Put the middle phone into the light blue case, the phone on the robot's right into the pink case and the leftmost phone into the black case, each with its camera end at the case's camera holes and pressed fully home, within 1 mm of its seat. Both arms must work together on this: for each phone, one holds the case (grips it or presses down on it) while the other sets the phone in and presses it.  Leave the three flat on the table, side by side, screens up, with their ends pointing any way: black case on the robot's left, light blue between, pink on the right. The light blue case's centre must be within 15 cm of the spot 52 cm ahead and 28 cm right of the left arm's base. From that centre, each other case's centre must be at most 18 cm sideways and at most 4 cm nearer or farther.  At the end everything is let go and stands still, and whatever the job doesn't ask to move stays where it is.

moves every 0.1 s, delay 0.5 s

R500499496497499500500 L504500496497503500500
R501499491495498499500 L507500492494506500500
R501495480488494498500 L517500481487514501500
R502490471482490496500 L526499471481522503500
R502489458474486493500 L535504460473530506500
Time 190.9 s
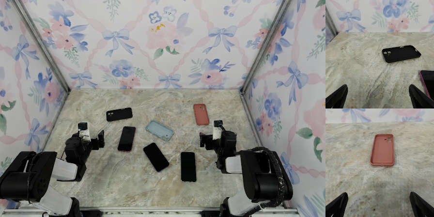C552 R563706372483547587599506515094 L416700367498531595600500502094

R500492449467482491500 L542511452465536508500
R498502440463481489500 L544521446461537511500
R497510434461480488500 L544527440459537513500
R496512438465482489500 L538528441464532513500
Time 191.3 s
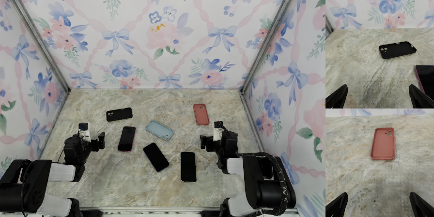C552 R564705367482555582598506517094 L419698363506538592600501493094

R498508446471485490500 L530521447470528512500
R500503459479489492500 L519515459478520510500
R501499469485492493500 L513510469484515507500
R501497480491494495500 L508506479490510504500
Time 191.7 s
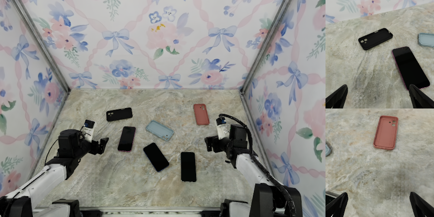C552 R566699357480575563596501530094 L430696354528562574592504462094

R501495488495496497500 L504502487494506502500
R500494494498497498500 L503499493497504501500
R500493497 L503497497499503500500
R500492499 L503496499
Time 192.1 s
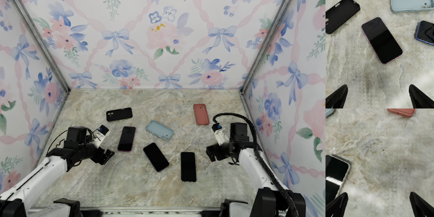C552 R566702344481589541592502540094 L438701343535580549581501441094

R499492499 L503495499
R499492500 L503495499
R500492500 L503495499
R499492500 L503495499
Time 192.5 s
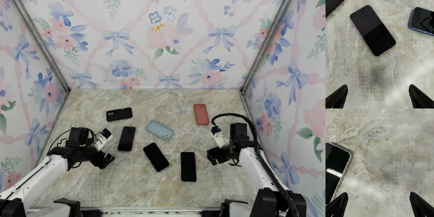C552 R566702342482591536591502542094 L439702340535583544579499439094

R499492500 L503495499
R499492500 L503496500
R499492500 L503497500
R499492500 L503498499
R499493500 L502499499
R499496500 L502498499
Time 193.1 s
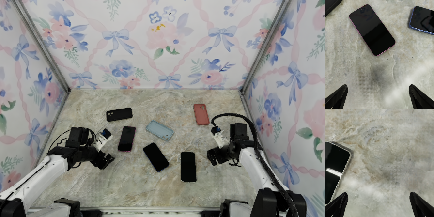C552 R566702341482591536591501542094 L439702339535583544579500438094

L502498500
L502498500
L502498500
L502498500
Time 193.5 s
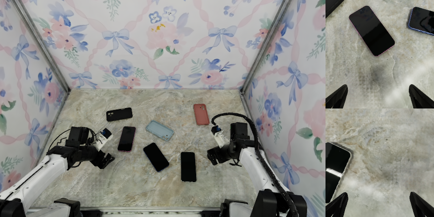C552 R566701342482591537591501542094 L439702339535583543578500438094

L502498500
L502498500
L502498500
L502498500
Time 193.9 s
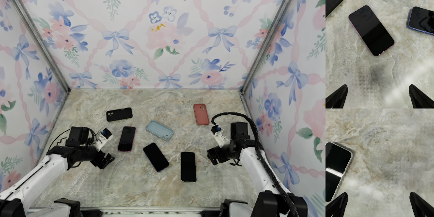C552 R566700341482591537590501543094 L439702339535583543578499438094

L502498500
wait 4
R494499504502498500500 L506499500500497500500
R488498508503496501500 L512498499500493499500
R470496521508491503500 L526495498500483498500
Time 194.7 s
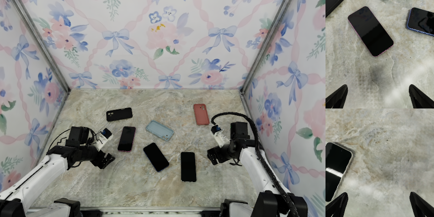C552 R566700341482591537590501543094 L439701339536583543578499437094

R457494533512487504500 L535493500501472498500
R441495545517483507500 L547494501502459497500
R433495554520482511500 L550494505502448496500
R427499559522481514500 L552497511505440494500
R425502562523481517500 L550499515508435494500
R427504561522481518500 L547506513510434494500
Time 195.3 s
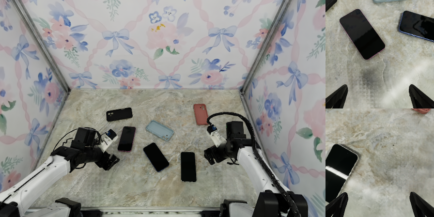C552 R558700344478590538585499553094 L450700336536583543579497439094

R430503559522482519500 L545509511511434495500
R440499551520485518500 L537514508512438496500
R448497543518486517500 L529518505512443499500
R462492531515489514500 L515518502510452502500
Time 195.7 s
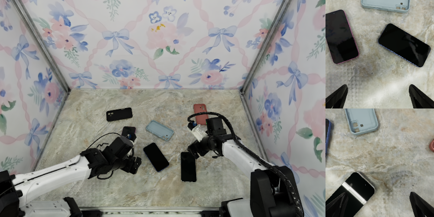C552 R537705357462583541571497571094 L475701332519584550595496470094

R472490524512492512500 L506517501509460504500
R482489514509494509500 L492512500508470507500
R488489509507496506500 L485508501507478509500
R492492505505497505500 L478505501506486510500
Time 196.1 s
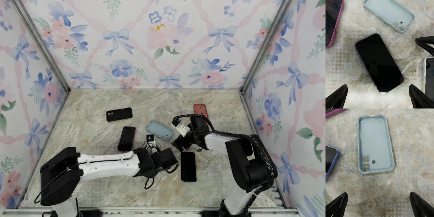C552 R519713370445571543559497581094 L499705334496582558597489522094

R494494503504498504500 L477503502505491510500
R495495503503498504500 L478503502505495510500
R495496502502498503500 L481503503505497510500
R495497501502498503500 L483503504505498510500
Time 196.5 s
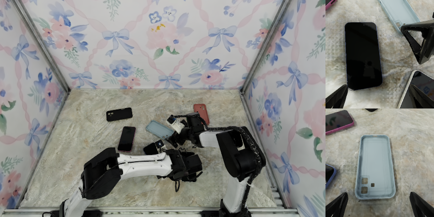C552 R513712375438564545555495583094 L509709334481580556585484551094

R496497501502498503500 L483503504504499510500
R496497501502498503500 L484503504504499510500
R496497501502498503500 L484504504504499510500
R496497501502498503500 L484504504504499510500
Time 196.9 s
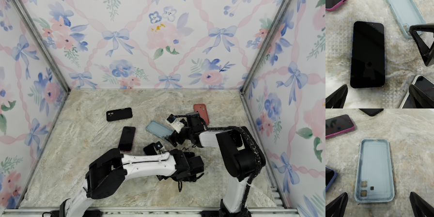C552 R513711375437563546555495583094 L507709333477580556581484556094

R496497501502498503500 L484504504504499510500
R496498501502499502500 L484505504504499510500
R498500500 L484505504504499510500
L484505504504499510500
R500502499 L484505504504499510500
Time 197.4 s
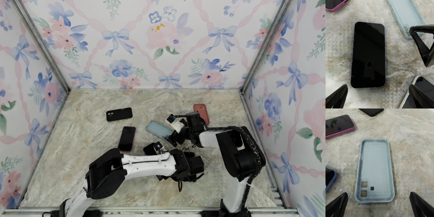C552 R513711375436562545555495584094 L507709333477580556581484557094

R500503498 L484505504504499510500
R500503498 L486504503504500509500
R500503498 L489502503503500506500
R500503498 L493500502502500504500
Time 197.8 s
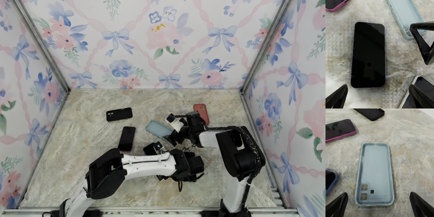C552 R512710376435560546554494584094 L507709333477580556581484557094

R500503498 L494500501
R500503498 L494501500
R500503498 L495501500
R500502498 L496501500
